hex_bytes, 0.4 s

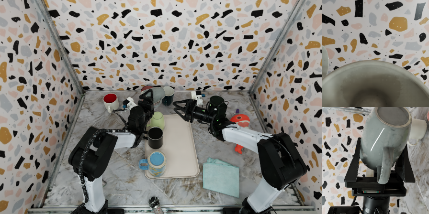R 78 631 529, -90 9 43, 15 99 9, 47. L -44 655 611, 26 -4 97, -1 -100 -4, 80. Camera 882, 1 77 64, 100 -1 0

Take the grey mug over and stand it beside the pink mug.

8037FF7BA7F67FC8037E99E277382CA01717B01983
